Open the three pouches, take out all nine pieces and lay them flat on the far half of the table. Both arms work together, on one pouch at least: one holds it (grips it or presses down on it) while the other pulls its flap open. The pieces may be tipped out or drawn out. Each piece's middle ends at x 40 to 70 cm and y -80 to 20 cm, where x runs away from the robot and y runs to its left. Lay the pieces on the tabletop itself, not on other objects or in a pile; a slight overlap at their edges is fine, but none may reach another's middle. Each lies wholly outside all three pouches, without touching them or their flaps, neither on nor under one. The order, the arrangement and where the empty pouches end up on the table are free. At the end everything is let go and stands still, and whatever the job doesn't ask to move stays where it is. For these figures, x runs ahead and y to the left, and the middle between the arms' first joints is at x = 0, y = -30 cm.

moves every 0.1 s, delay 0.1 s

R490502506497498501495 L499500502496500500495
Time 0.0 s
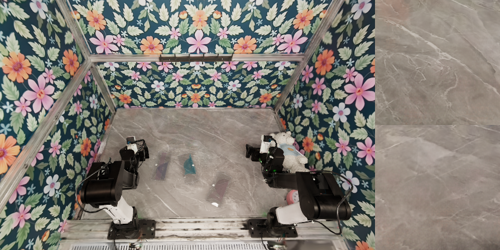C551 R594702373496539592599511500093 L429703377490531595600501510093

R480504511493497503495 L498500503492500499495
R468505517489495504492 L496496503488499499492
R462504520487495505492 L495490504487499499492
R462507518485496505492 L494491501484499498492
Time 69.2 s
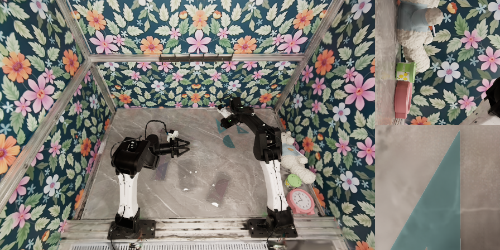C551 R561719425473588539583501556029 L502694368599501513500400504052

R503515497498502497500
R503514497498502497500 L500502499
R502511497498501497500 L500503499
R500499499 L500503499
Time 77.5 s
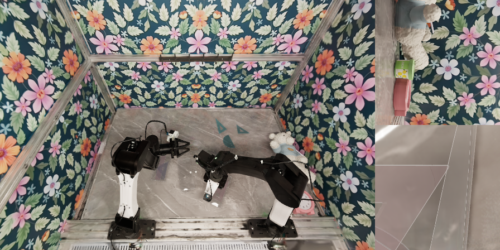C551 R531718330500600500411500546044 L502694368599500512500400503051

R499510501
R500507500
R501506500499501499495
R501506499499501499495
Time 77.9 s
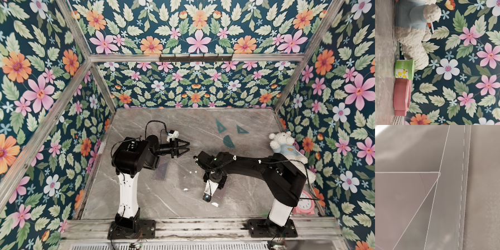C551 R531720331499600501411499546043 L502694368599500512500400503051

R501505499499501499492
R501504499499501499492
R501504499499501499492
R501504499499501499492
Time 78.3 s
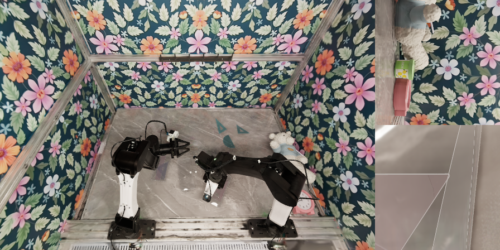C551 R531720330499600500411499546032 L502694368599500512500400503051

R500503500499501500492
R501503500499501500492
R502503499499500499492
R502503498499500499492
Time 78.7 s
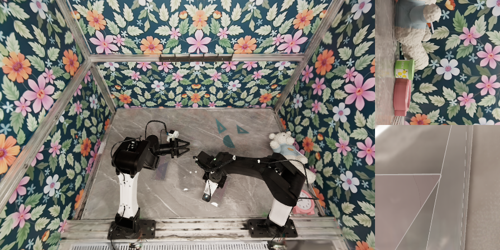C551 R530720331499600501412498547022 L502694368599500512500400503051

R502503497499500499492
R502503498499500499495
R502503498499500499495
R502503498499500499506
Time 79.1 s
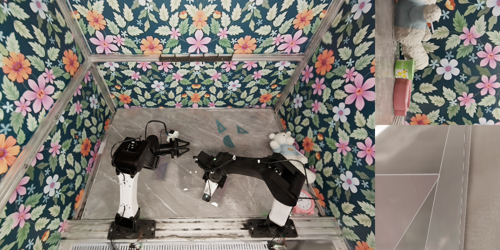C551 R530720331499600501412498547020 L502694368599500512500400503051

R502503498
R502497498
R502492498
R502481499499501499500
R502469500499502499500
R500465505500509500500
R497464511501515502500
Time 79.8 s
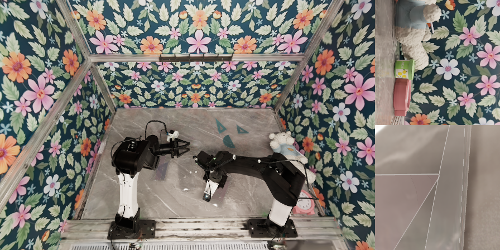C551 R531718330501600498412502548020 L502694368599500512500400503051

R499468516502521502500
R500472519502526502500
R501475520502528502500
R501478520502529502500
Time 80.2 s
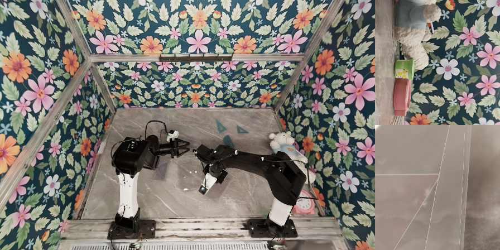C551 R531712335501600499423501564020 L502694368599500512500400503051

R502480520501529501500
R501481520501530501500
R501480521502530501500
R502480521502530502500
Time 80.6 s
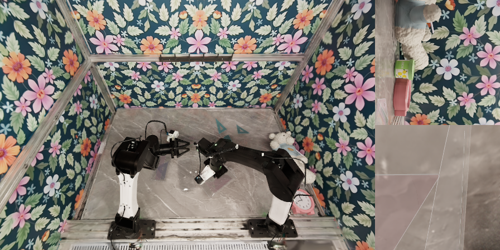C551 R533710340501600499445502583020 L502694368599500512500400503051

R503480521502530502500
R503480521502530502500
R503480521502530502500
R503479520502530502500
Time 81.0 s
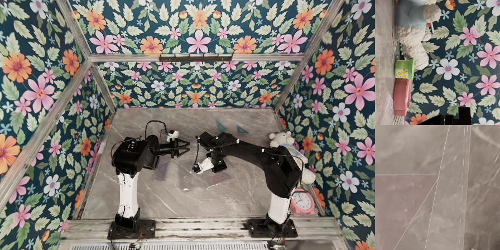C551 R535708346502600499471501596020 L502694368599500512500400503051

R504479520502530502500
R505479521502530502500
R505480520502530502500
R506480520502530502500
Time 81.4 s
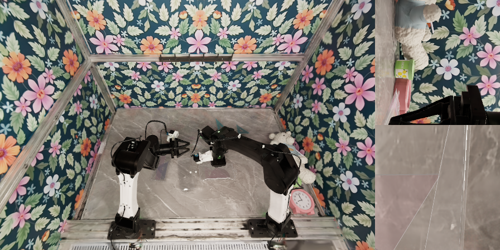C551 R538705352502600499500501600020 L502694368599500512500400503051

R506480520502530502500
R506479520503530502500
R506479520503531502500
R507479519503531502500
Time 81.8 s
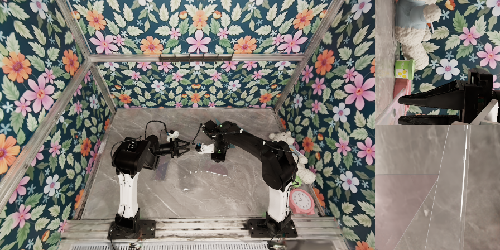C551 R541703357502600499529501596020 L502694368599500512500400503051

R508480520503530502500
R509480520503530501500
R509480520503530501500
R509480519503530501500
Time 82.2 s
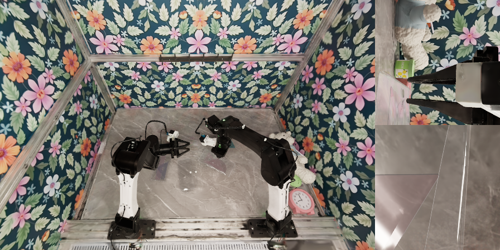C551 R544701361503600498556500583021 L502694368599500512500400503051

R511480519503530502500 L513500502
R512480518503530501500 L525499503
R511480517503528502500 L537500505
R509480516503526502500 L541504506
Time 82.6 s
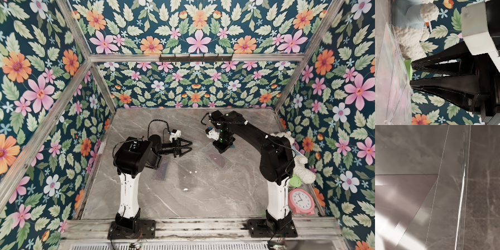C551 R548699365503600498577499563021 L507693368599499511499400501051

R507481514504522502500 L537506508498497501500
R509481515504524501500 L534507510498496502500
R510481516504526501500 L532506510498496502500
R512481518504528501500 L521506510498497502500
